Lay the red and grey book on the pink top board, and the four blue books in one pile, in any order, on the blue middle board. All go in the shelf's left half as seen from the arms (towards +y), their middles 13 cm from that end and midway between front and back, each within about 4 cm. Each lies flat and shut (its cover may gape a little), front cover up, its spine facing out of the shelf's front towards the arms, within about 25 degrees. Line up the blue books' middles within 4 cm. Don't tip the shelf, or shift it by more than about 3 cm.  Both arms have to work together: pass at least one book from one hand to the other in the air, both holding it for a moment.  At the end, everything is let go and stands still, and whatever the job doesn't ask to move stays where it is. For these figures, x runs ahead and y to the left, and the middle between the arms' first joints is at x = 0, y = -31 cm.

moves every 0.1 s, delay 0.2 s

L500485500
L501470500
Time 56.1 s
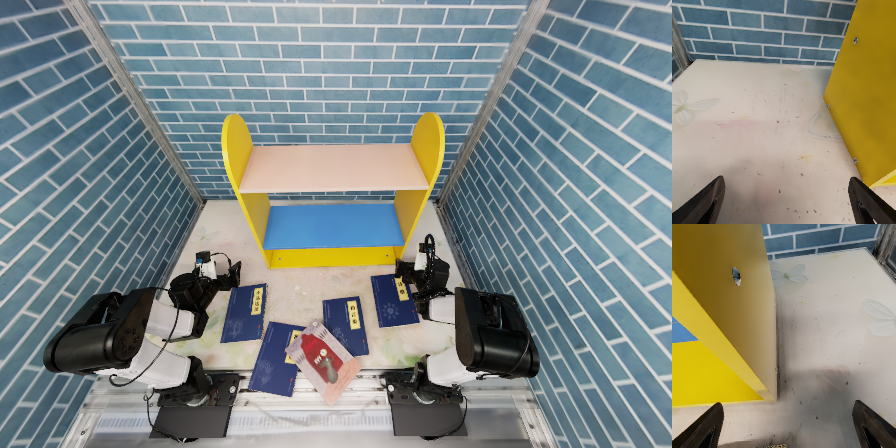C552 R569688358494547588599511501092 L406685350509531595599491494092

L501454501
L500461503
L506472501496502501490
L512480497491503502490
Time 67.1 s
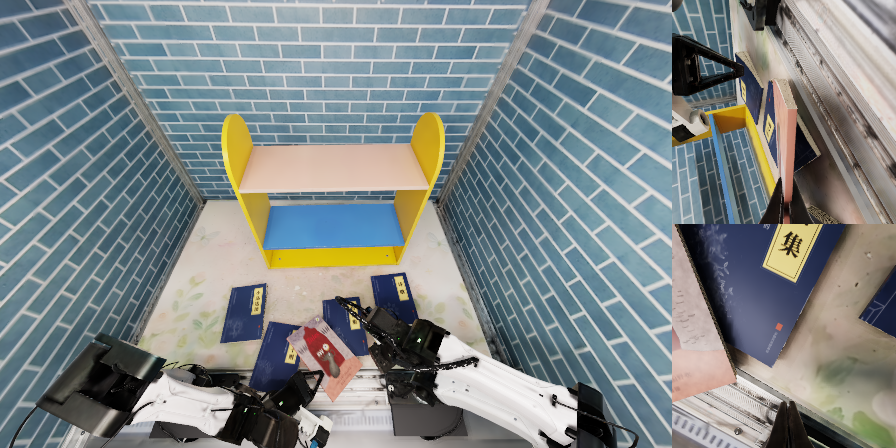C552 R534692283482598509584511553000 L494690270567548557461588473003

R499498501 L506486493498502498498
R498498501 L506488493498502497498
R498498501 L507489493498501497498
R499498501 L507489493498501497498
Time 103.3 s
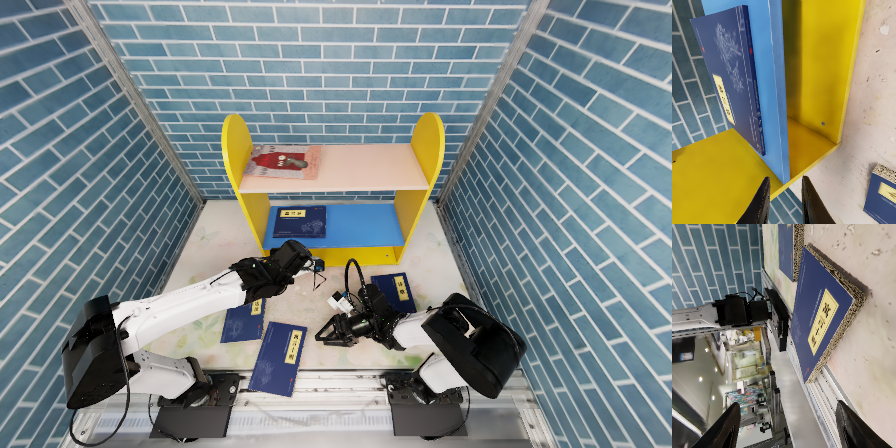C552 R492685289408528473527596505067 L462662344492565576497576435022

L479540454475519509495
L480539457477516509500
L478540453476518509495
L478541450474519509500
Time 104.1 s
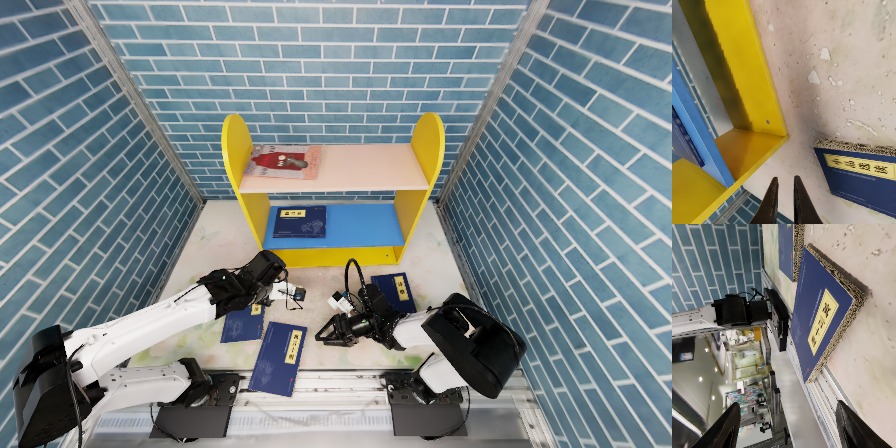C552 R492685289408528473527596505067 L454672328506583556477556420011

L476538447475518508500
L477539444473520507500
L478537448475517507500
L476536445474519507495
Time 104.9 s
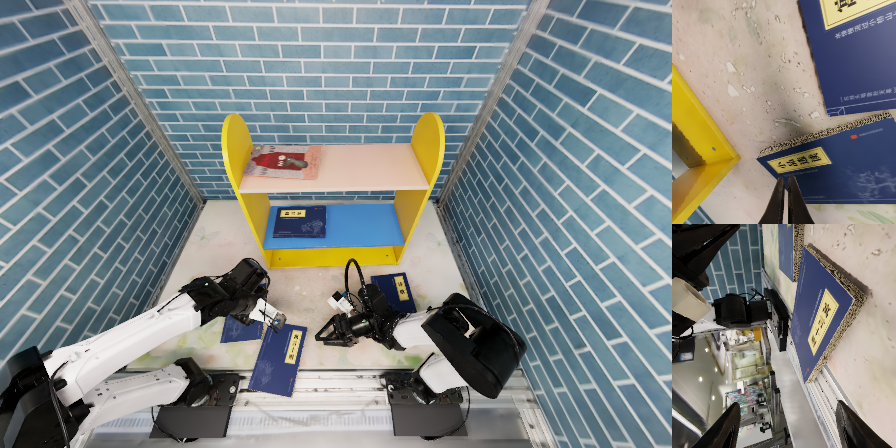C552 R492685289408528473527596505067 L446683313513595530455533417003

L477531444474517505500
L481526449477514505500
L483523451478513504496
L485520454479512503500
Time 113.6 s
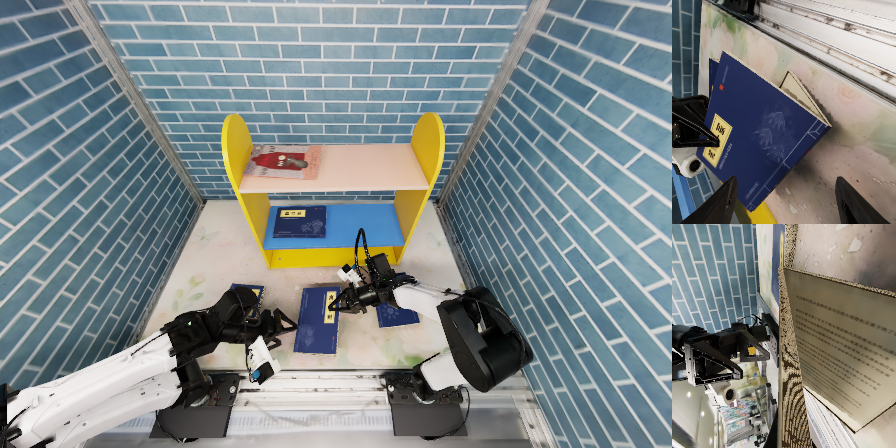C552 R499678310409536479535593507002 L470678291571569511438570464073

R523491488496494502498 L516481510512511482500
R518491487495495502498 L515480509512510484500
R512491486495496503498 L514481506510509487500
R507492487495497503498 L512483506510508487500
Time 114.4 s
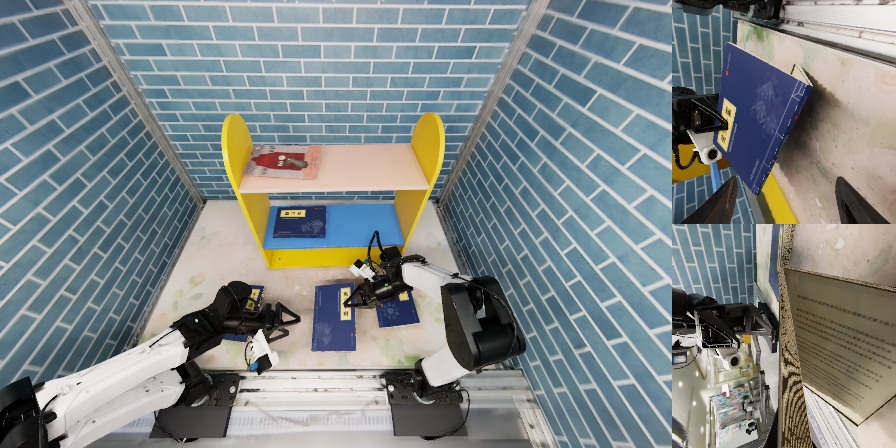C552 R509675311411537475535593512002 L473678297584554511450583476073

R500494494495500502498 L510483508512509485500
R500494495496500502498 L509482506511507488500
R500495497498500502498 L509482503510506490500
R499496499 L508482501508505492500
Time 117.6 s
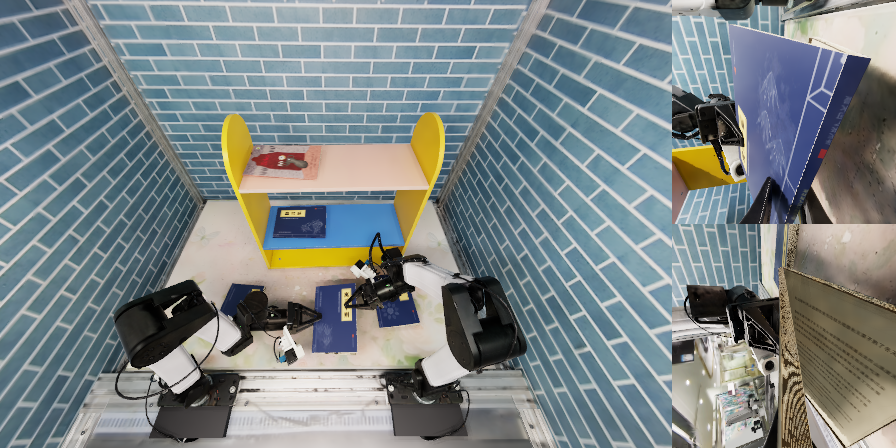C552 R510674310410535474534594509005 L491681304597519513481598497018

R513499500 L497516500493498507491
R526499504 L496516500493498507492
R537500507 L494516500492498508492
R543502507 L492519498491498508492
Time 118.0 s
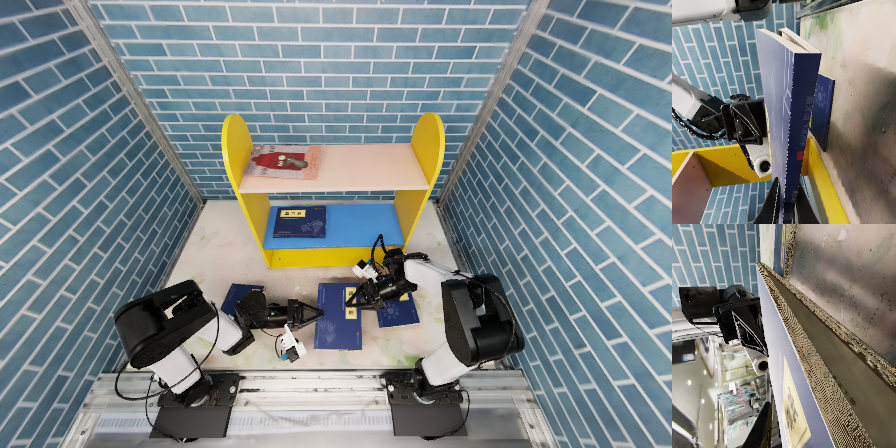C552 R512673310410534473533594508022 L493676305598512513487599505008

R532504501501498497500 L491507494490493509493
R520505495501496496500 L490496491489488510494
R511506492499495495500 L490495491489487510495
R507508491498495495500 L491485496492484508495
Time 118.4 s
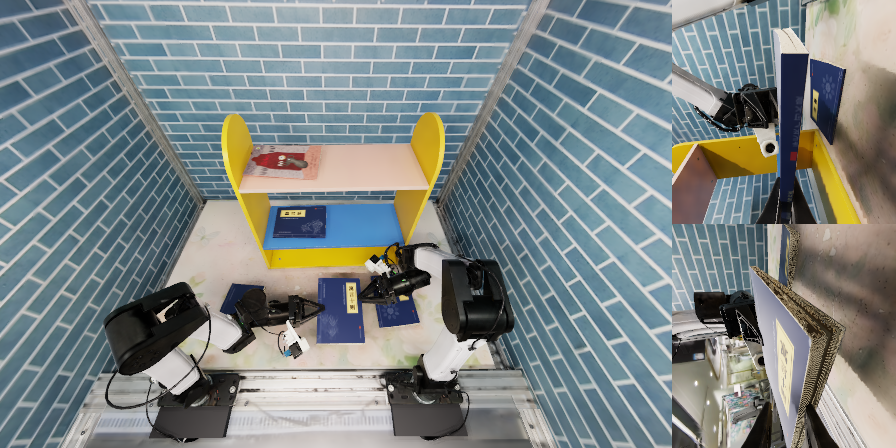C552 R521672315407530477529595508022 L494673308597512520487599503006

R507510492497496494500 L491483502493481508495
R507511493497496494500 L492487504494484507495
R506511493497496494500 L493475509496482504495
R505509495497497495500 L492471515497479504495
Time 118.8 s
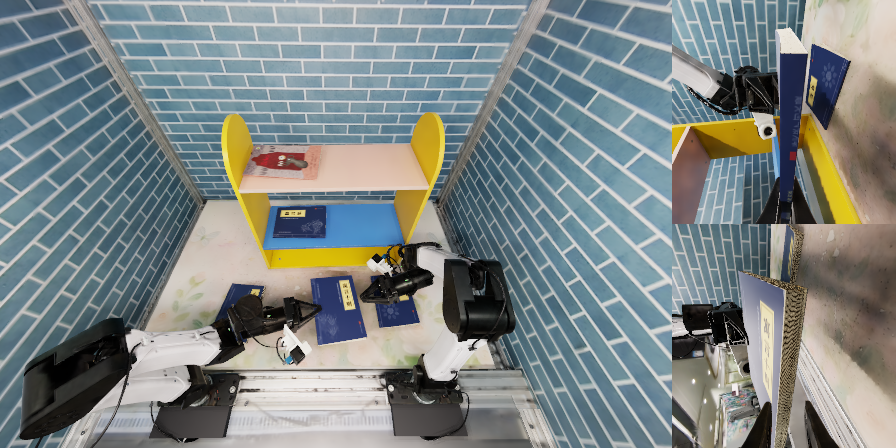C552 R522671314408530476528595510022 L492666305592519534482598494006

R504507497498498496500 L490465517498476503495
R503504499 L487458521499475502495
R501502500 L482462528499473502495
L478467533498473503495
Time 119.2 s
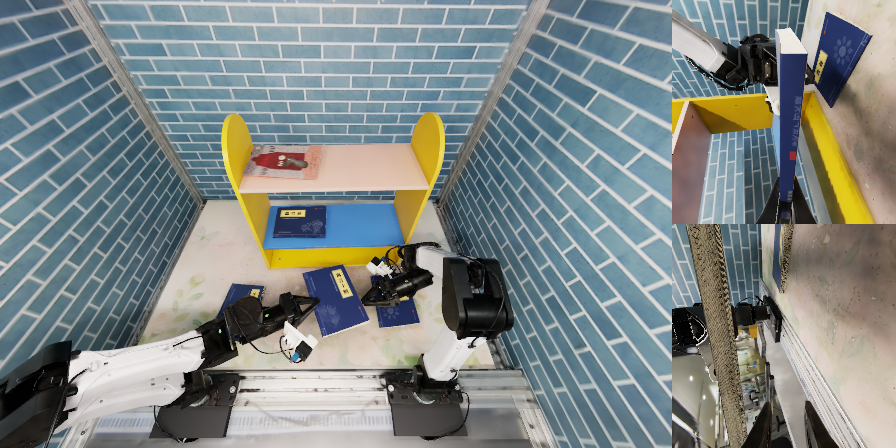C552 R523673312410533473532594509022 L490657309583524551480597487006

R492512500501500494507 L476472534499475502495
R484525499502499488507 L477474534499477502495
R481530498504499485500 L480478529500481500495
R476533500506500483509 L481480531500482500495
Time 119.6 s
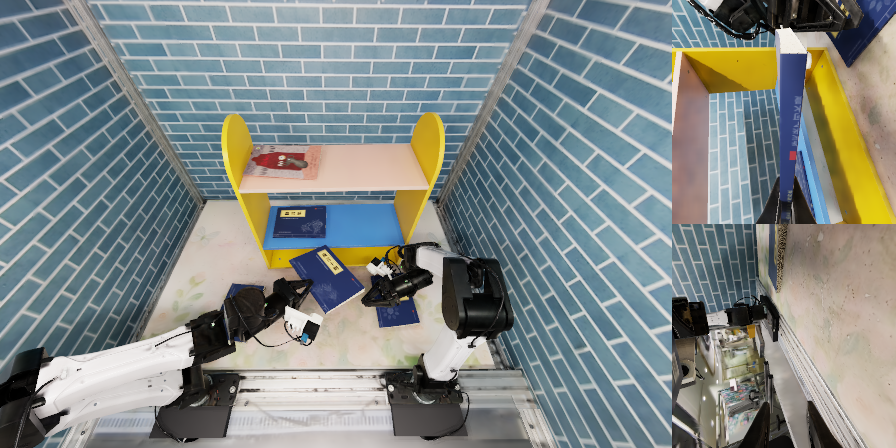C552 R522675312411536472535593508027 L485648318566528570481596480006

R475535507509503482509 L482482532500483500495
R474534510509504483500 L484481531501484499495
R468528516511508486509 L486480532502484499495
R463522522514513489509 L487480533502484498495
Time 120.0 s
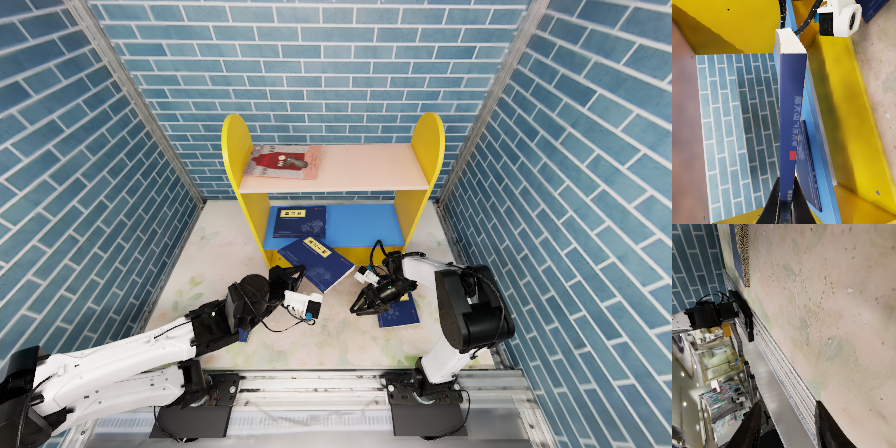C552 R515685308421552468551585511037 L479645327550531581482595474006

R460515524515515491505 L488481533502484498495
R456502526515518498509 L488482535502483498495
R453490529515521504508 L489483535502483498495
R453483527515522508500 L490484534502483498495
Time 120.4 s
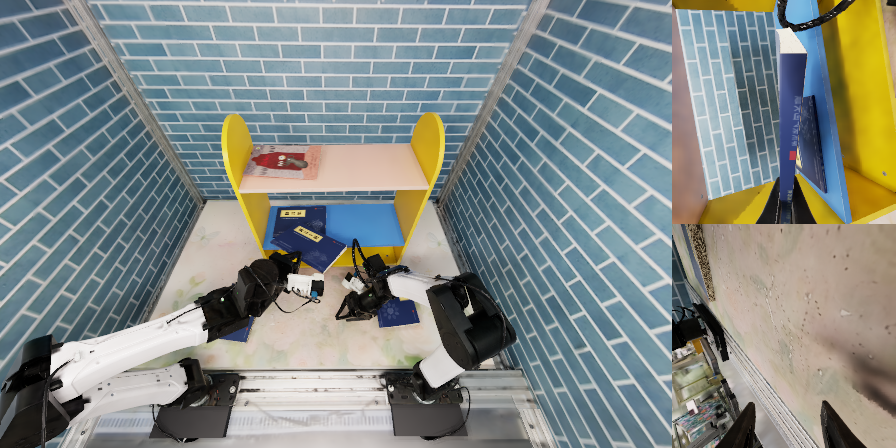C552 R506694307429566475565575513048 L476643337534533588485594471006

R452471523513522514506 L490486536502483498495
R451462520511521518506 L490487538502482499495
R456459518510519520500 L490488535502483499495
R458452514509517523500 L490490537502482499495
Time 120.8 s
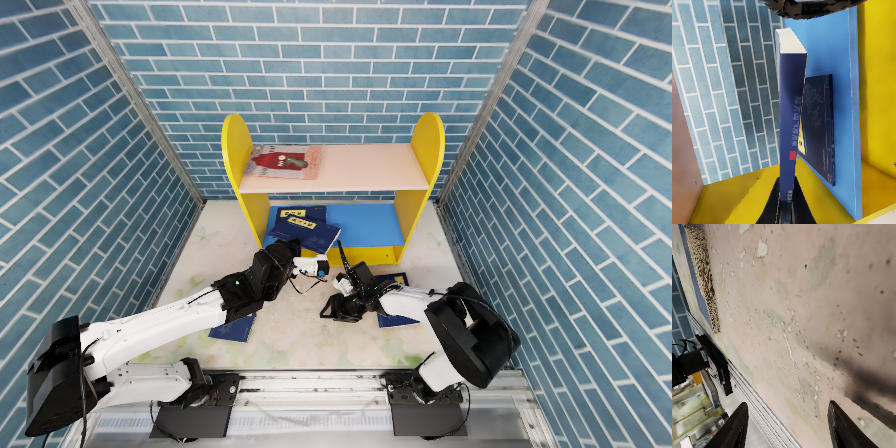C552 R494695309427567491567574507058 L474643348518534592489594468006

R460447509507517526500 L490491538502481499495
R465447507507514525500 L491491535502483499495
R461446504506513528507 L491493537502482499495
R457446504505513530507 L490495538502480500495
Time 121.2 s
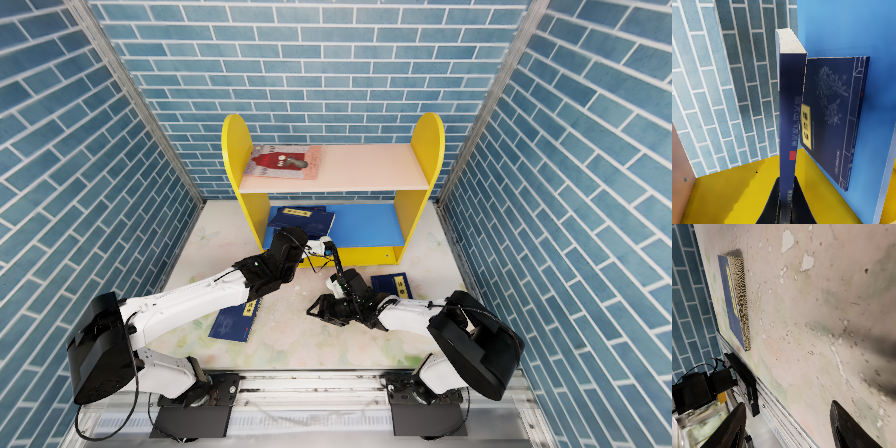C552 R485690308419559503559581498059 L473643360500534594493594466006

R462451503505511528500 L491494533502483500495
R462468506505509524500 L490494520501488500495
R465480511505508520500 L489493506501493500495
R466487510506506518500 L491490502501496500495
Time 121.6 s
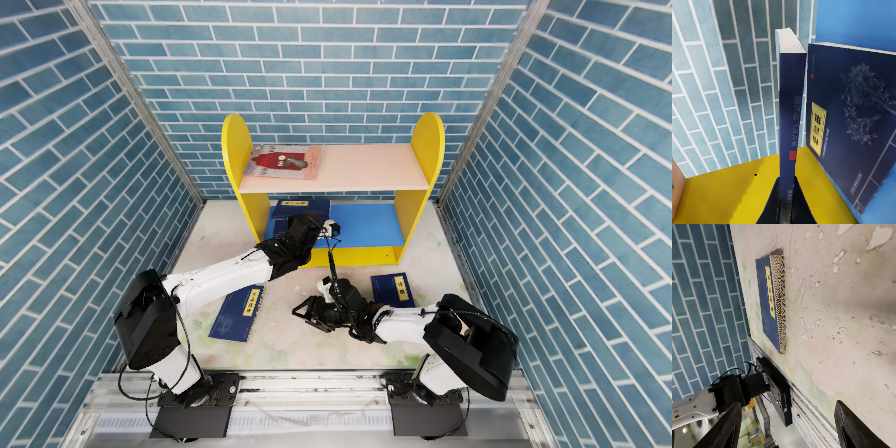C552 R474683306412546509545589492066 L472644371484533593499594466006

R467481510508505519500 L494489502
R468469512510505520500 L495489502
R470463513511504520500 L495490502
R473462513511503518500 L496491502
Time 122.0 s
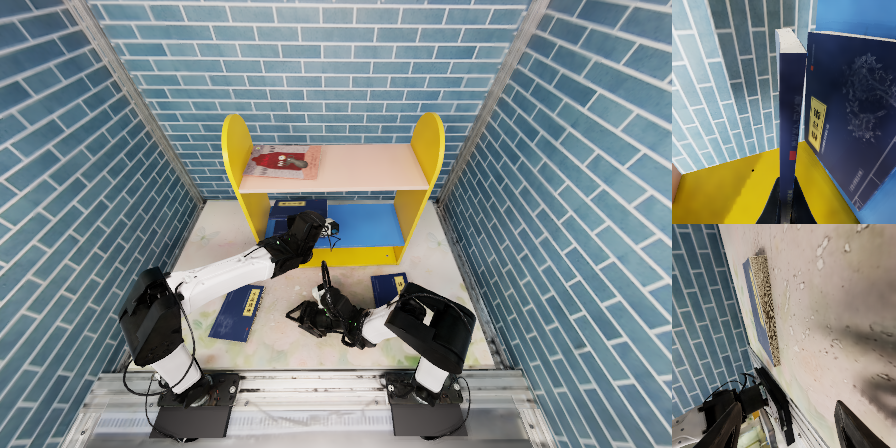C552 R469692305412545512544589486066 L471645371481534592499594465006

R476465511510502516500 L496493502
R478468509509501515500 L498494501
R480470507508501514500 L499495500
R481472507508501514500 L500496499
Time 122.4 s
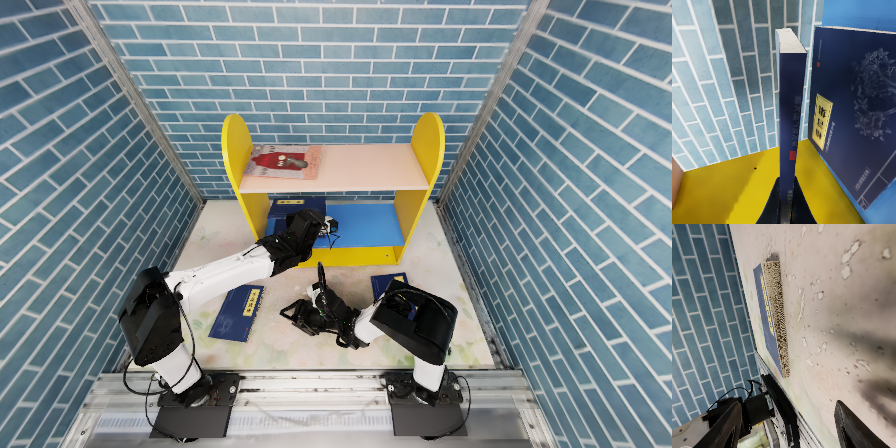C552 R464692307410541515539591487066 L470643372479533592500594466006

R480472507508501513500 L500496499
R482470506508501513500 L500497499
R484467506508501513500 L500497499
R487467505508501513500 L500497499
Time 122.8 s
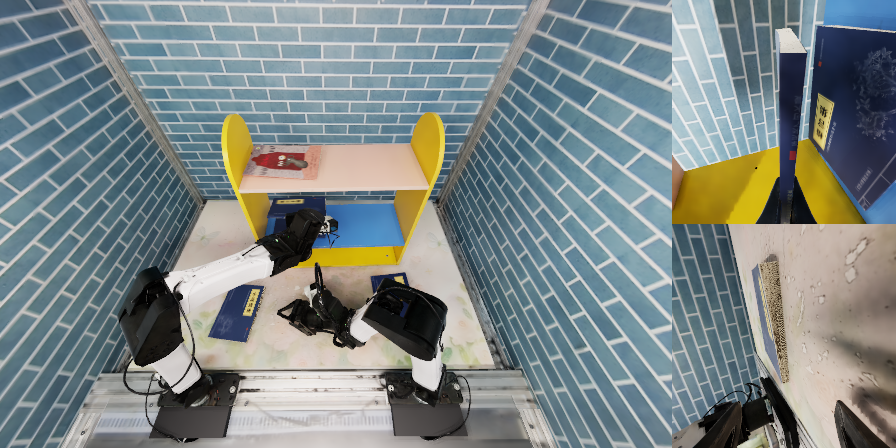C552 R462694308410541515539591487066 L470643372479533592500594466006

R488467505508501513500 L500497499
R488468505508500513500 L500497499
R488467504508500513500 L500497499
R488469504507500513500 L500498499
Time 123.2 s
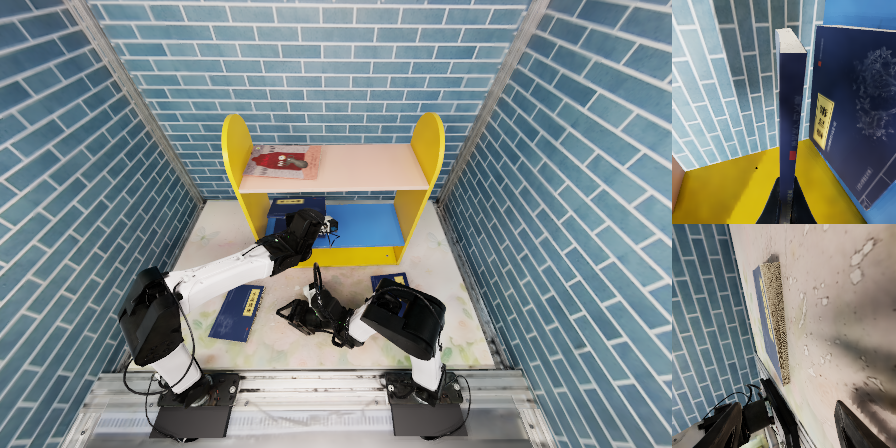C552 R461694308410540515539591487066 L470643372479533592500594466006

R490473504506500511500
R493478504505500509500
R496484503504501507500
R498489502503500505500
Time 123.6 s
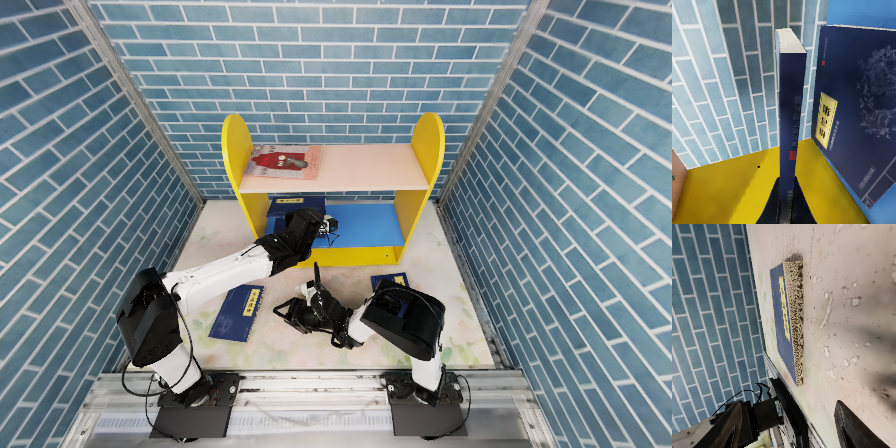C552 R459689308407534516533594491066 L470642372480533592500594467006

R499493501502500503500
hold
hold
R501502499
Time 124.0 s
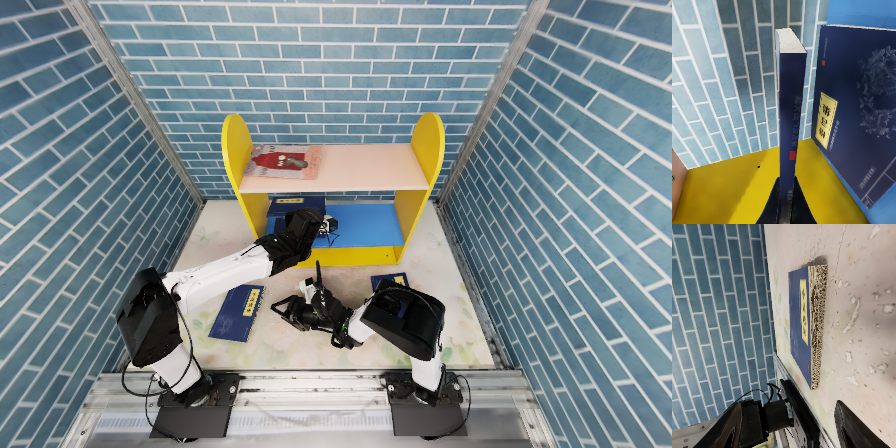C552 R457685309406528518527596494066 L470642372480533592500594467006

R501503499
R501503499
R501503499
R501503499
R501503499
R501503499
R501503499
R501503499 L501512503493499500495
R501503499 L501523505486497501495
R501503500 L502530505486497500495
R501502500 L502541505487498500495
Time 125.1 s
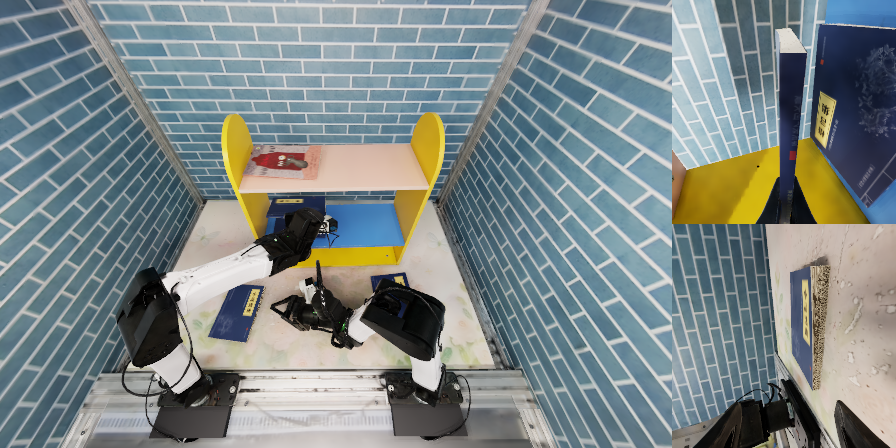C552 R457685309406528518527596494066 L469642372479534592500594465005

R501503499 L500548502489499502514
R501502499 L500546504491500502506
R501502500 L500544506493500502514
R501502500 L500545507494500502506
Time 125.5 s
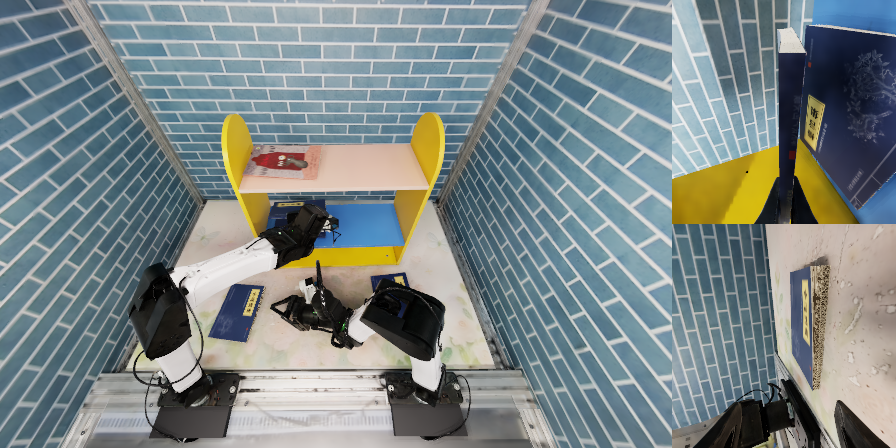C552 R457685309406528518527596494066 L470646373477540589502591459011

R501502499 L501545508495501501516
R501502499 L501545508495501501511
R501502499 L502537499493501501508
L503530489491501501500
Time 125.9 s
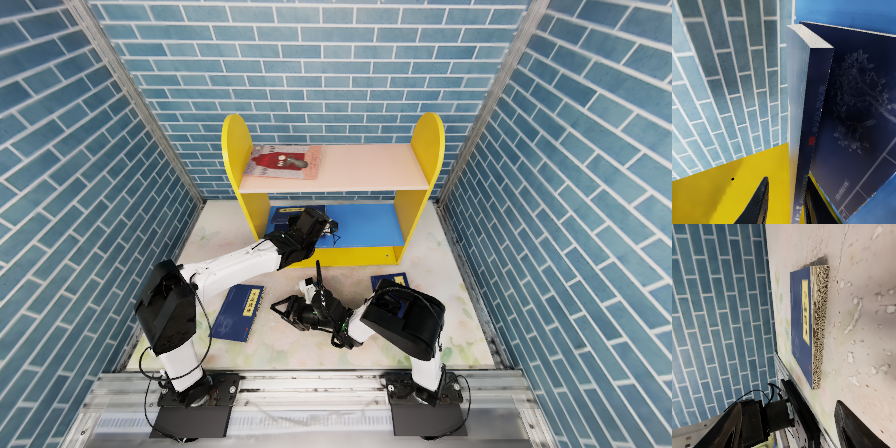C552 R457685309406528518527596494066 L469652375476541588502591458028

L503525481488502501500
L501524475486501501500
L503516463488502501500
L503506454491502500500
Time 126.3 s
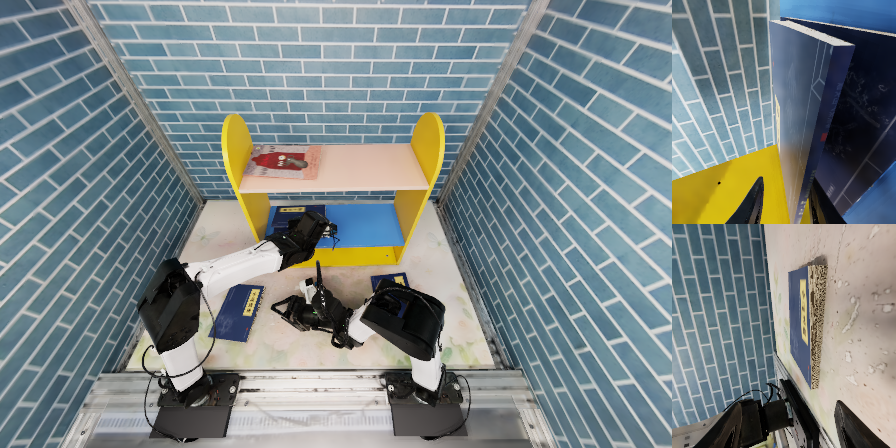C552 R458686309406528518527596494066 L469656374476545586503589454033

L502499449494501500500
L485511457491500497500
L469526467488499495500
L460537475485499494500
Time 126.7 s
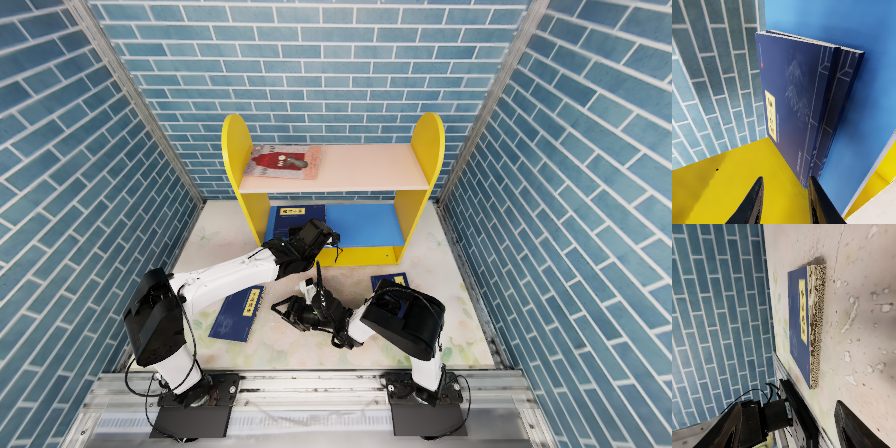C552 R458686309406528518528596494066 L472653362480549585504587451033

L459539479483499490491
L463538480483501487491
L469536479484502487494
L471536479484503485493
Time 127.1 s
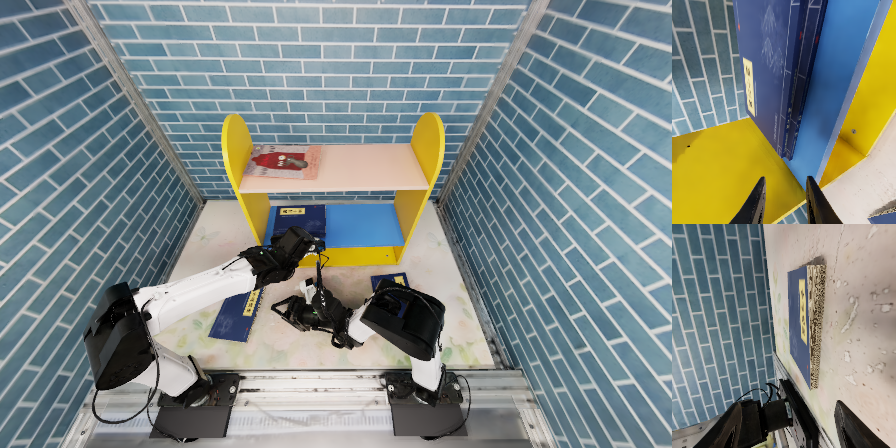C552 R458686309406528518528596494066 L459658355482557580512582445027

L473536479485503484494
L475535480485504484500
L475535479485504484495
L476534479484505484495
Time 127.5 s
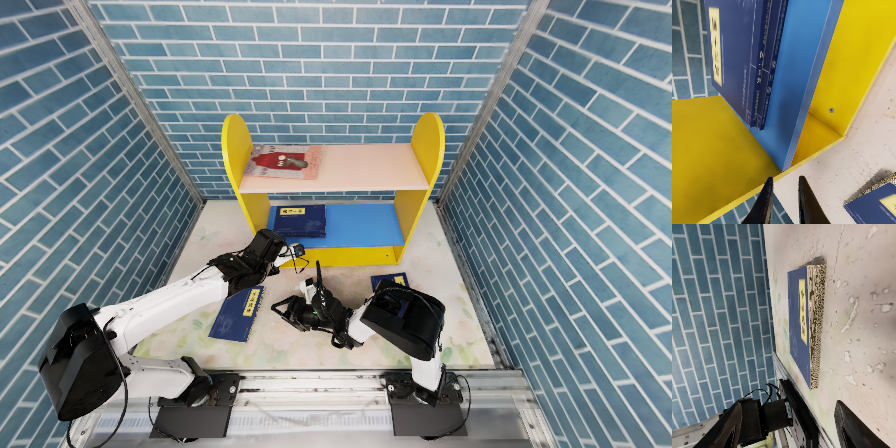C552 R458686309406528518528596494066 L446664350489567574524574437018

L478534479485506485500
L478534477484507484500
L478535476484508484500
L480533476485508484500
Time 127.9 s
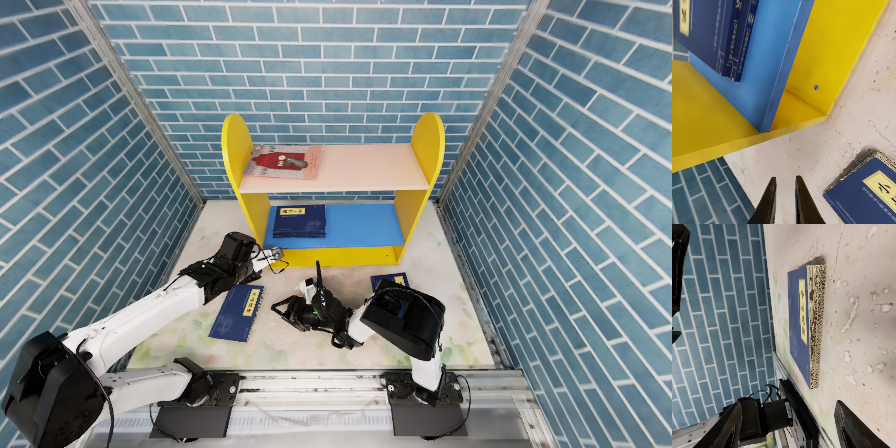C552 R458686309406528518528596494066 L434670346499574567537563432014

L481533475485509483494
L482534474484509482494
L483533473484509483500
L484534471484510482500
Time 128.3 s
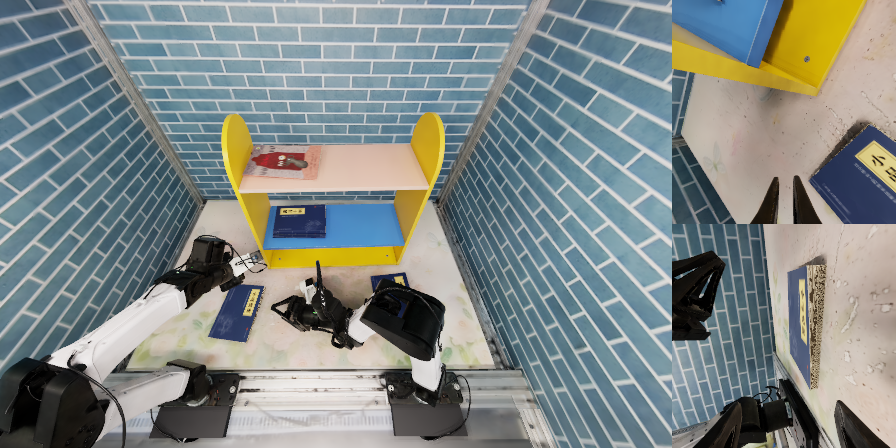C552 R458686309406528518528596494066 L422676342508579561546551428008

L485535468483511480500
L487536467482511480500
L489537466482511478500
L492533467483512477500
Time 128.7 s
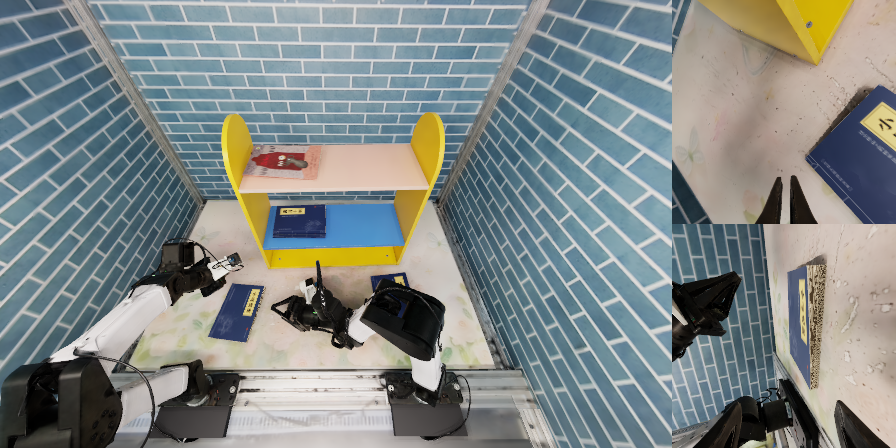C552 R458686309406528518528596494066 L409681338518582555553539425006

L492526470485510477500
L502515478490510481500
L506509482493509482494
L508508482493508482494
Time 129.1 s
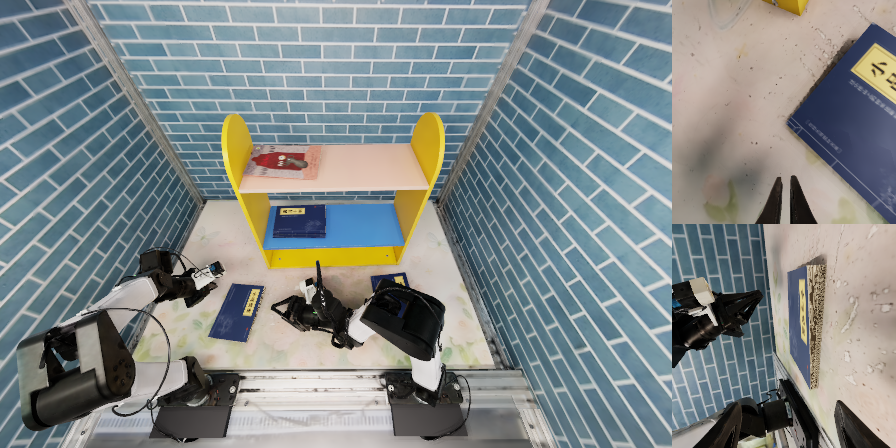C552 R458686309406528518528596494066 L398691331529585543556521420006

L506510482492506482500
L506510482492505483500
L510507483493505483500
L512506485493504483500
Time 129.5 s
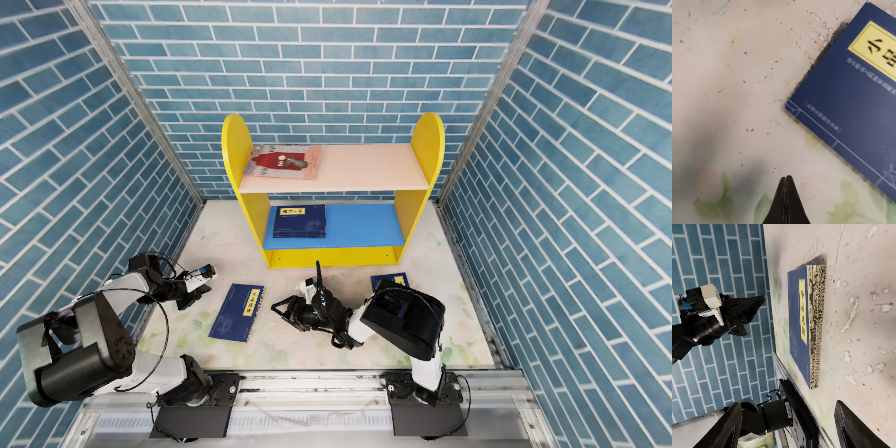C552 R458686309406528518528596494066 L394693329536585539554515417000

L513505486494504483500
L513505486494503484500
L513505486494503484500
L514504487494502484500
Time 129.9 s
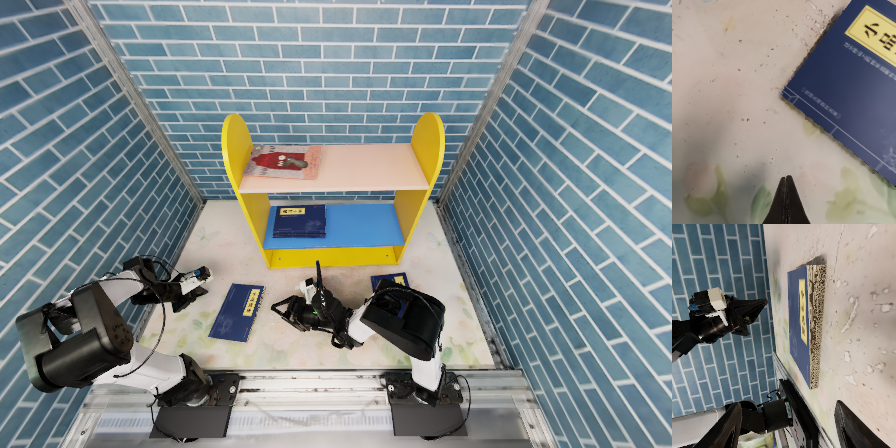C552 R458686309406528518528596494066 L391695327540584536553511416000

L517502488494502484500
L519501489495501485500
L520500489495501485500
L520501490495501486500
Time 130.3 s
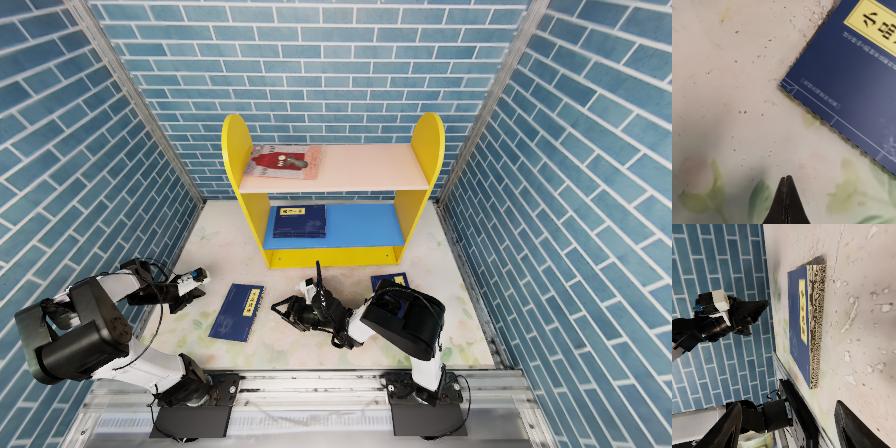C552 R458686309406528518528596494066 L389696326542584535552509415000

L520501490495501486500
L517500491496500487500
L514498493497500490500
L509497495498500493500
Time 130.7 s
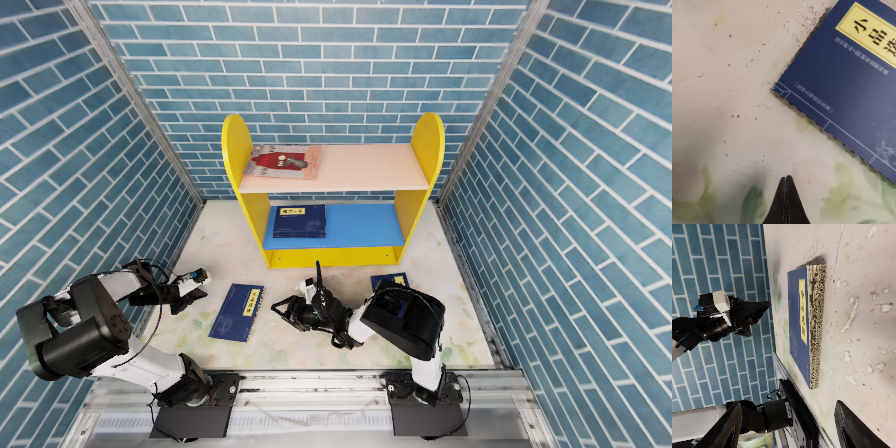C552 R458686309406528518528596494066 L391697326546582533552505415000

L506498497499500496500
L503499499
hold
hold
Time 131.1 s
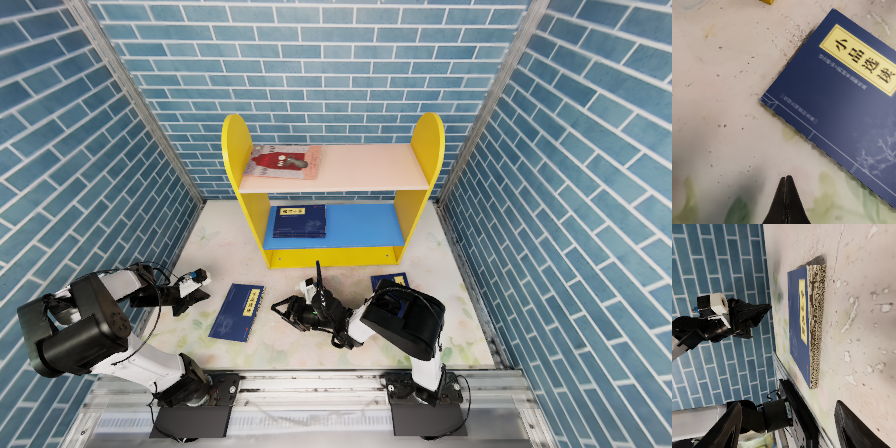C552 R458686309406528518528596494066 L394696324552579531552500415000

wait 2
R489505502500505500500 L499509499
R479510504500509500500 L499518498499500502500
R469515507499513500500 L499522498
R463512512500516501500 L500523496
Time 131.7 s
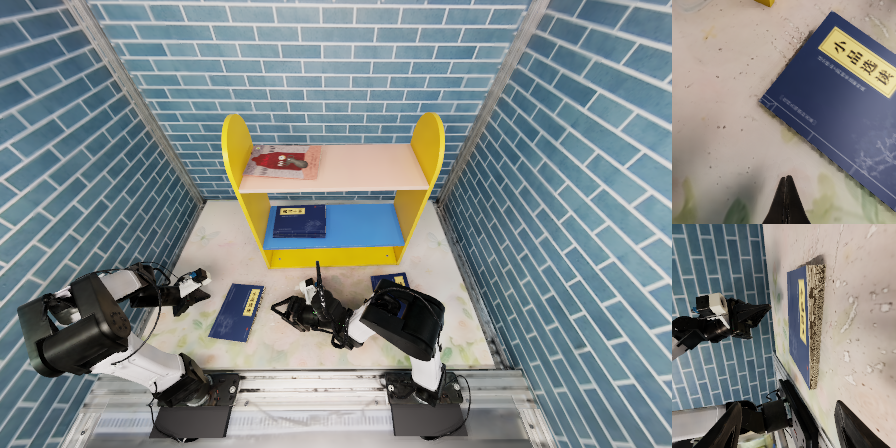C552 R457687309406529518529596493066 L394696324553579532552500415000

R464507518501519503500 L500522497
R465507519501520503500 L499521497
R474507518500516503500 L499516497
R483506516500512502500 L500512497
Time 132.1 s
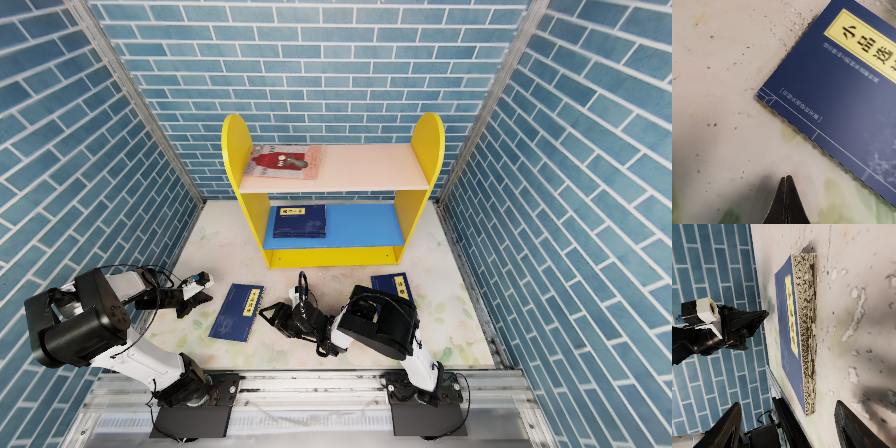C552 R446693308409531527530595491066 L394702324553579531552499415000

R489504515500508502500 L500507497
R489504513500506502500 L501506495
R487505510500505502500 L502506494
R487505509500504501500 L502506494
